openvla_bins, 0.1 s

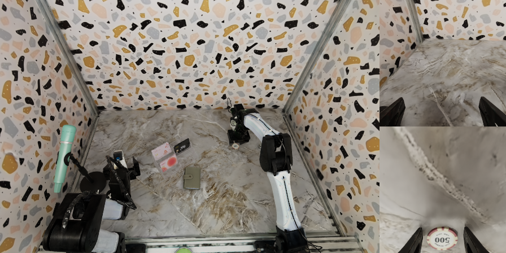R 247 89 1086, -2 58 82, 99 -8 8, 51. L -297 155 887, -28 -54 79, 96 -15 23, 92. Camera 893, 2 -65 -76

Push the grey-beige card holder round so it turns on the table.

124 130 114 131 128 129 146 128 128 128 128 128 128 255
